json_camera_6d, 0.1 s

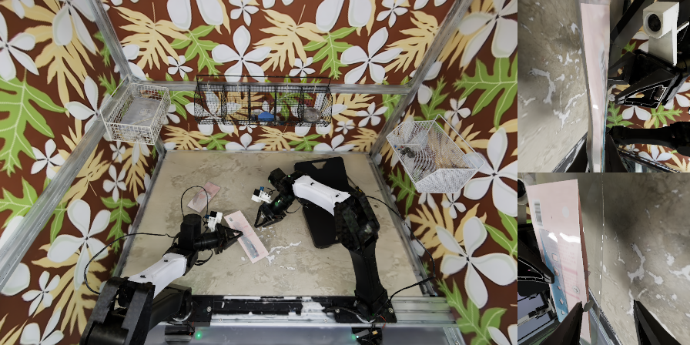R 8 200 846, -63 73 26, 54 17 83, 49. L -72 229 805, 88 -5 46, 28 -74 -61, 13. Camera 882, 1 -63 -78
{"right": {"position": [0.008, 0.200, 0.846], "rotation": [-0.563, -0.658, 0.500, 0.537, 0.169, 0.827], "gripper": 0.049}, "left": {"position": [-0.072, 0.229, 0.805], "rotation": [-0.371, -0.669, 0.644, 0.281, -0.742, -0.609], "gripper": 0.013}}

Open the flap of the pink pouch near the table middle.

{"right": {"position": [0.019, 0.208, 0.864], "rotation": [-0.572, -0.633, 0.521, 0.546, 0.180, 0.818], "gripper": 0.050}, "left": {"position": [-0.072, 0.229, 0.805], "rotation": [-0.372, -0.668, 0.645, 0.281, -0.743, -0.608], "gripper": 0.000}}
